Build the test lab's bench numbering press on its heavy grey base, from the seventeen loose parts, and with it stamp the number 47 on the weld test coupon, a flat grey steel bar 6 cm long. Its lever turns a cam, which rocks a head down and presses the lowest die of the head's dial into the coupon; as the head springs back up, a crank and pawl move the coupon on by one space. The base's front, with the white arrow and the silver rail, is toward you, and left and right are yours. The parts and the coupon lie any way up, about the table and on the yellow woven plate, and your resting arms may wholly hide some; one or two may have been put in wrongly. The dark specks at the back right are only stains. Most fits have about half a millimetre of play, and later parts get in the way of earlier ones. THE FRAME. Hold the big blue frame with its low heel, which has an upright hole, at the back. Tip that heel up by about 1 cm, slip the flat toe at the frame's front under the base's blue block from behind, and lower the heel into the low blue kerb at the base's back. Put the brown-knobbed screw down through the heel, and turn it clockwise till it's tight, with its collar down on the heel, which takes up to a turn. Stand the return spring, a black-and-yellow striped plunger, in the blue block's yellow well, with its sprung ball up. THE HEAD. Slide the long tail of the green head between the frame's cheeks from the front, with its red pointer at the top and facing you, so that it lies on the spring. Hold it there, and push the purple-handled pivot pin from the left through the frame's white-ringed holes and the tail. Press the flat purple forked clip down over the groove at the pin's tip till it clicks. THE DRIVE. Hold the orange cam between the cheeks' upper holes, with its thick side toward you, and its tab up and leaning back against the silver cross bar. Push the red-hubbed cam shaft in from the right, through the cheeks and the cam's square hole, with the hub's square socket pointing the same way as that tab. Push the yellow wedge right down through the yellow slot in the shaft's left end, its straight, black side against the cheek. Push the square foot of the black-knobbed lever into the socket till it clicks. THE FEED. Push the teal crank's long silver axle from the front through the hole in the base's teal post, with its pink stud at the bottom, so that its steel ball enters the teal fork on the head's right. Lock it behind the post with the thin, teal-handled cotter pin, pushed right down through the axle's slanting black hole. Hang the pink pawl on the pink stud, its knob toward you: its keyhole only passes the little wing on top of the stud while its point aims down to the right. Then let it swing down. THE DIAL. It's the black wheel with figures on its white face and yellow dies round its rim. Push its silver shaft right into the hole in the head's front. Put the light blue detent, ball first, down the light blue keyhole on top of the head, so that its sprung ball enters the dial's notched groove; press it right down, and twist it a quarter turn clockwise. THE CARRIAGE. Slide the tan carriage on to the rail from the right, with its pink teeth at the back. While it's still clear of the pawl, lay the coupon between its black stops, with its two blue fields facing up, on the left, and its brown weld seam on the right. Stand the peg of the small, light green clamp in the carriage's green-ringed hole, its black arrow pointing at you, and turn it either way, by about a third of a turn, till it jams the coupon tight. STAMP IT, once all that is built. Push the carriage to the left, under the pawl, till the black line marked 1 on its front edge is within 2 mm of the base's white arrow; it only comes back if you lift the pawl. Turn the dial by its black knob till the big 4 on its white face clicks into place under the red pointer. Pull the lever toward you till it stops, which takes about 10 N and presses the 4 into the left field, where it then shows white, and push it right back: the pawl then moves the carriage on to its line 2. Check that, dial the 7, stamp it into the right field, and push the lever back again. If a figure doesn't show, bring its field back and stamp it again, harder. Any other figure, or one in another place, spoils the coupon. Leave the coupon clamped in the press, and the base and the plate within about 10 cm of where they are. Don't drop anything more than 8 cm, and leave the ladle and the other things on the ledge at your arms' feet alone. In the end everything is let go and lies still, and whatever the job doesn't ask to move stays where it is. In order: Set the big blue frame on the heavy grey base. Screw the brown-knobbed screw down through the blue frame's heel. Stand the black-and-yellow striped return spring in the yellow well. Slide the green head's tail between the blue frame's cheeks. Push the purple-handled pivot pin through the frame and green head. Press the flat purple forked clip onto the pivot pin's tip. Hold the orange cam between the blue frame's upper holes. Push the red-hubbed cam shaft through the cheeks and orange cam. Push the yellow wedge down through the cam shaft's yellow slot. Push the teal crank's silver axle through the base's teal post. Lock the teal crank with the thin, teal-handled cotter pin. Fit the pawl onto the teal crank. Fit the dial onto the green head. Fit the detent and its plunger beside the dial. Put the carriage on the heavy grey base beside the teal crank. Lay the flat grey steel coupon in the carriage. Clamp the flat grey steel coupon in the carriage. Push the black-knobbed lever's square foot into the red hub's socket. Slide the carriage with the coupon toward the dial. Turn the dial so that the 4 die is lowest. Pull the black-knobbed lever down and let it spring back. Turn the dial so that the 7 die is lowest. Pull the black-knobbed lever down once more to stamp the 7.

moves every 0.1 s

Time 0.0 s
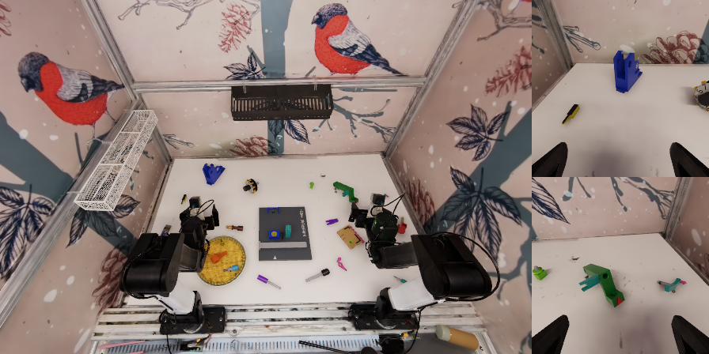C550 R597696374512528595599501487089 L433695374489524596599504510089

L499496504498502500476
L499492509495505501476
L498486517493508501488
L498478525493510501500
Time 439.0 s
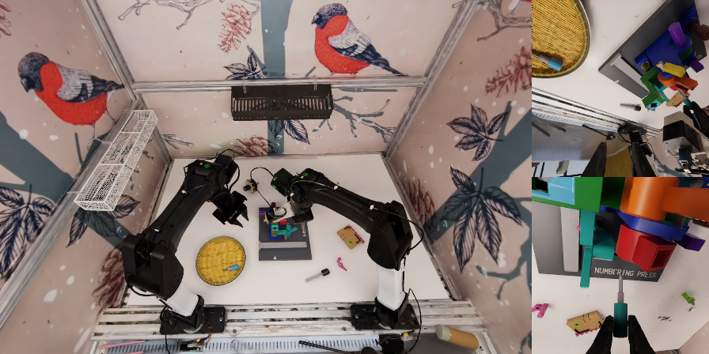C550 R528689359510598518479484596011 L480669340541591490565479573022

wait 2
R498503499500500502490
R497506499
R496508498500500504490
R496511497499500504490
R495511496499500505490
R493508497500500507490
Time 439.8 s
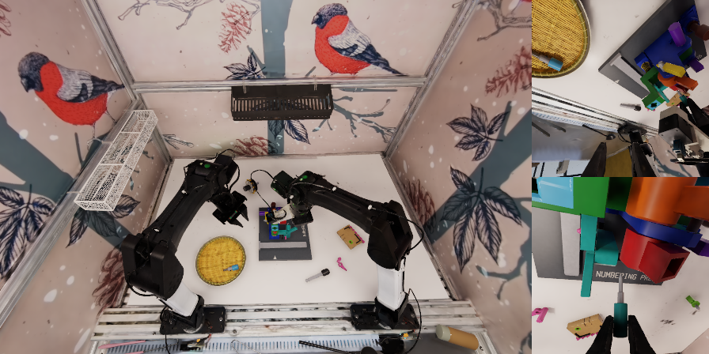C550 R528692358510598518479485597011 L480669340541591490565479573022

R494506497500500506490
R495501498501499506490
R495497499501500505490
R496496498501499505490
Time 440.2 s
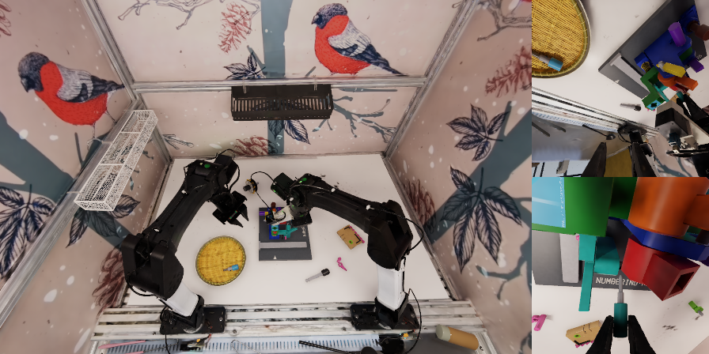C550 R528694358509598517480485597011 L480669340541591490565479573022

R497495497501499504490
R498495497500499504490
R498495498500500503490
R498496499
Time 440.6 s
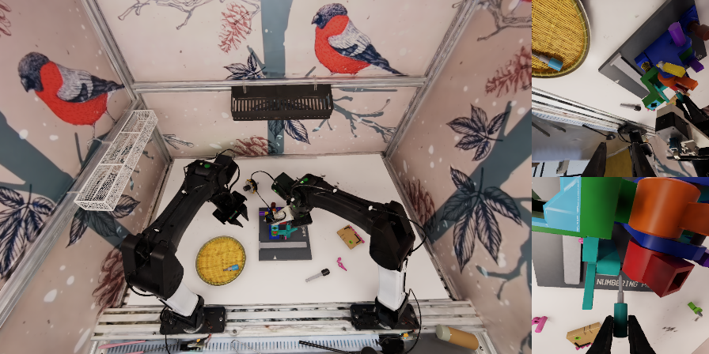C550 R527693358506598518480484597011 L480669340541591490565479573022

hold
hold
hold
hold
R500501500500500501490
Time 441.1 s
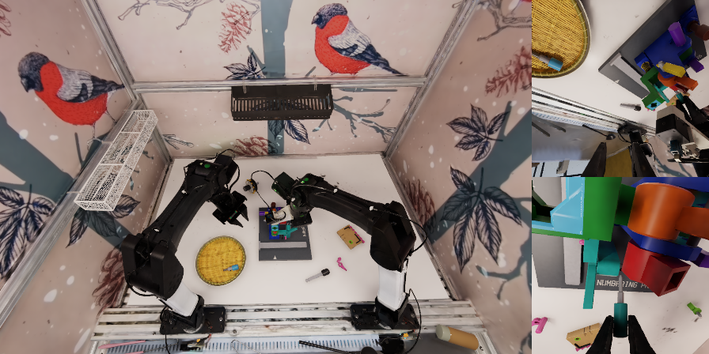C550 R527693357505598518480484597011 L480669340541591490565479573022

R499501500
hold
R499500501
hold
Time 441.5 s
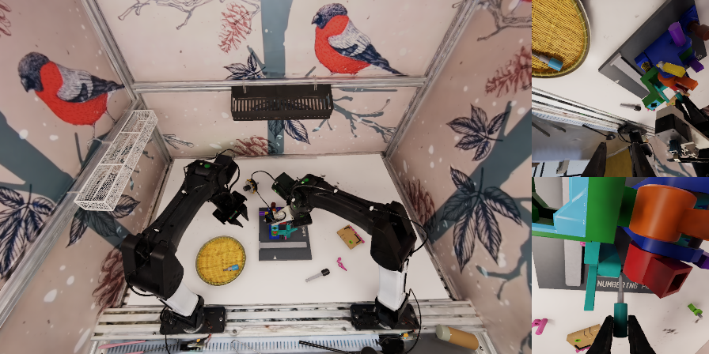C550 R526693357504598517480484597011 L480669340541591490565479573022

hold
hold
R499500501500500501490
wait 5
R500501501500500501507
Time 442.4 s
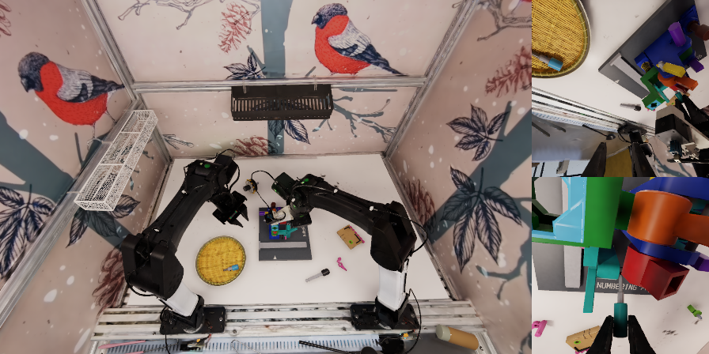C550 R526693357503598517480484597011 L480669340541591490565479573022

R499502501
R497503501
R496503501
R497503501
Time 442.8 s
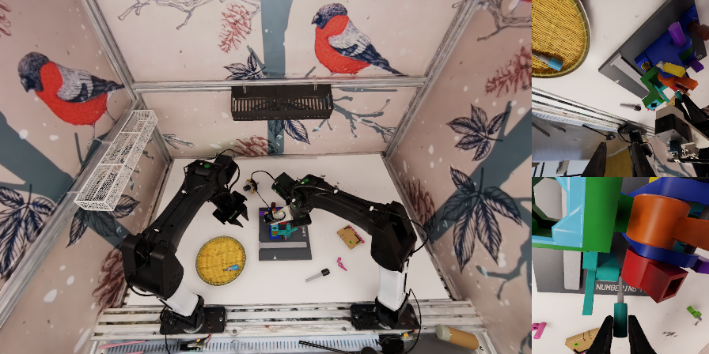C550 R525694357502598518480483597012 L480669340541591490565479573022

R498503501
R499503501
R499503501
R499503501
R499503501
R499503501
R499503501
R499503501
R499503501
R499503501
R499503501
R499503501
R499503501
R499502501
hold
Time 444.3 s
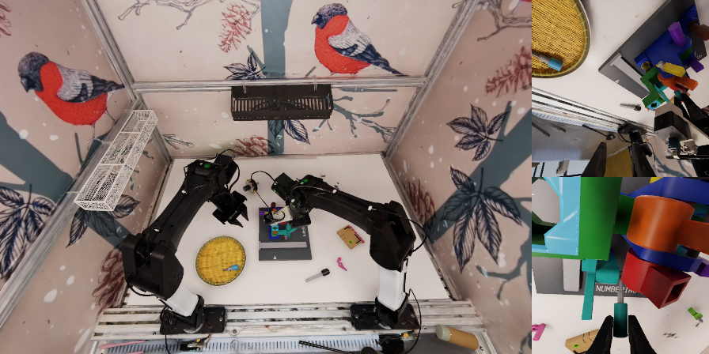C550 R525695358502598517480484597012 L480669340541591490565479573022

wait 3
R499500501501500499500
R497502501500500498500
R495504501
R494505501
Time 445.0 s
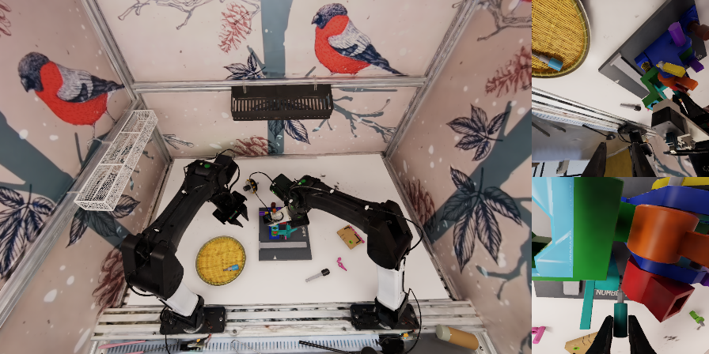C550 R524696358503599516480485597012 L480669340541591490565479573022

R496503501
R497502501
R496503500
R496502500
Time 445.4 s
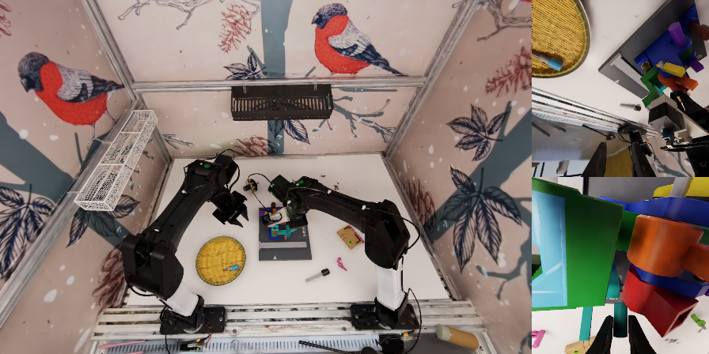C550 R523697357503599516480485597012 L480669340541591490565479573022

R497502501
R497502501
R497502501
R497502501
R497502501
R497502501
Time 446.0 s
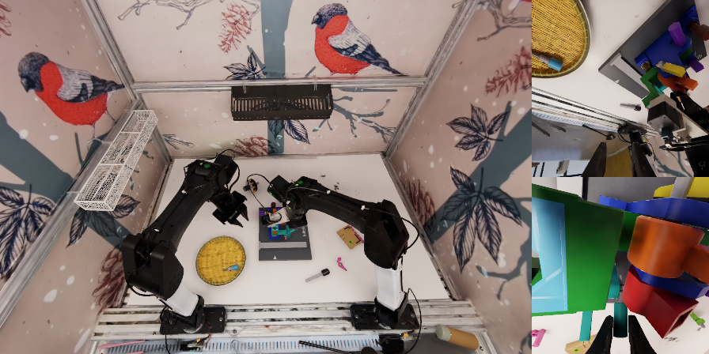C550 R523697357504599517480485597012 L480669340541591490565479573022

R497502501
R498502501
R498502501
R498502501
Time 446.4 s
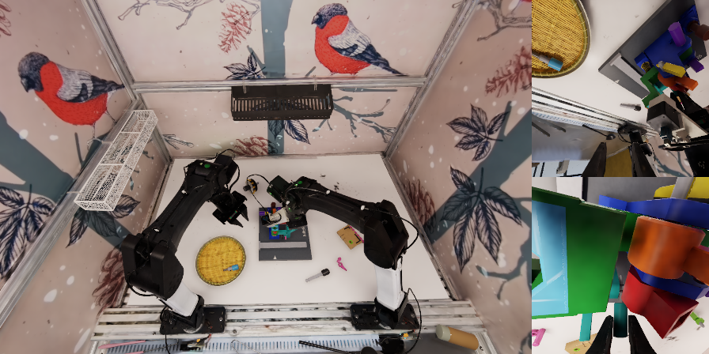C550 R523697357505598517480484597012 L480669340541591490565479573022

R498501501500500500490
R499500501
R499501501500500500514
R499500501500500501513
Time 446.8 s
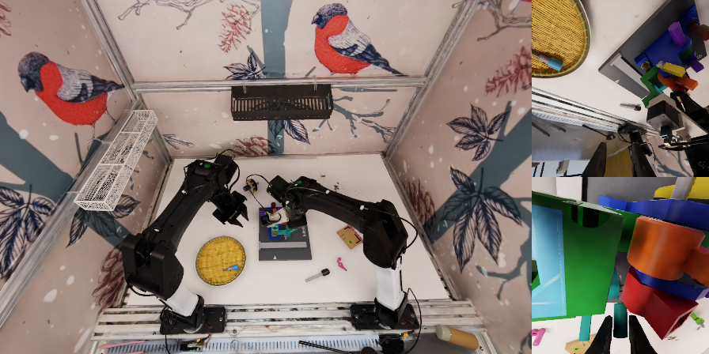C550 R522698358505598517480484597018 L480669340541591490565479573022

R499500501500500501511
R503497497
R503496497
R503496497
R503488495
R503481494
R502474494
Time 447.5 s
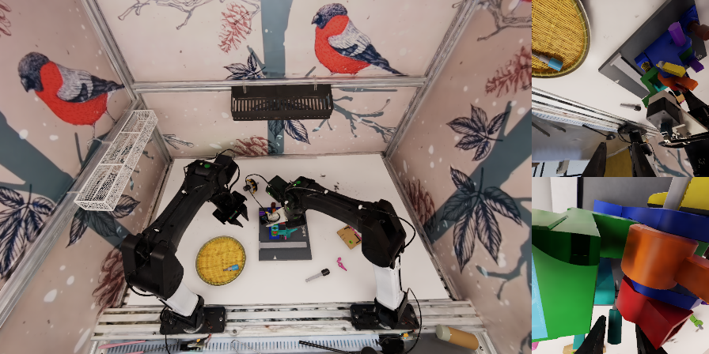C550 R522698358505598517480484597023 L480669340541591490565479573022

R501468493
R507471490498507499513
R513476488496514496513
R521481485494521495507
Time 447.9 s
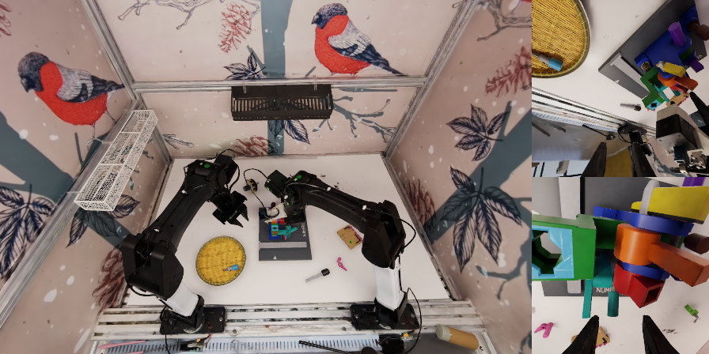C550 R521691358504599517484484597035 L480669340541591490565479573022

R525487484492525493500
R531495481491527492500
R533499480490528491500
R536503480490529491500
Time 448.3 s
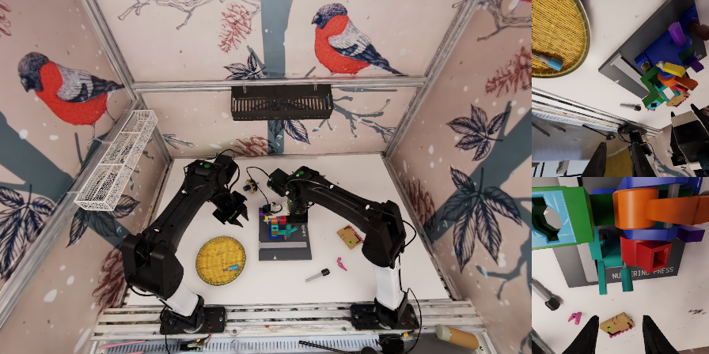C550 R526687354511599510507489599036 L480669340541591490565479573022

R538505479490529491500
R540508476489529491500
R541509474489529490500
R541506473490528491500
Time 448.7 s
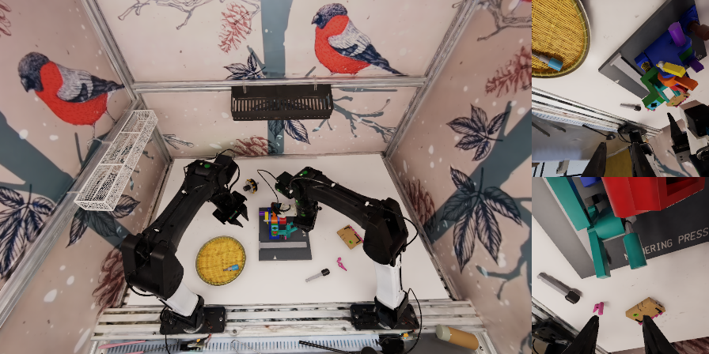C550 R537692349520598495537497593036 L480669340541591490565479573022

R540504473491528492500
R540503473492528493500
R539504474492528493500
R537506474492528493500
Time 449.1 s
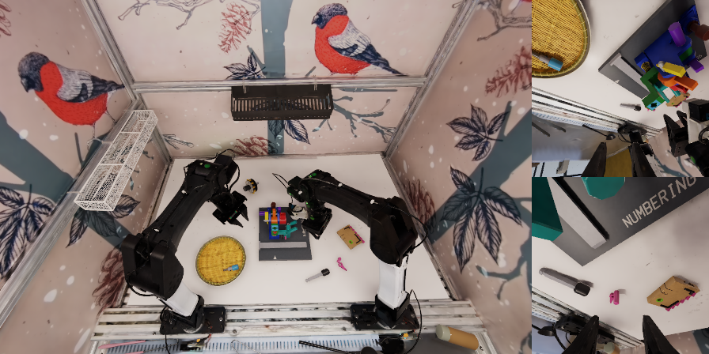C550 R547695344523596483558500582036 L480669340541591490565479573022

R534509475492528493500
R531511476492528494500
R528511479493526494500
R520505484495519496500
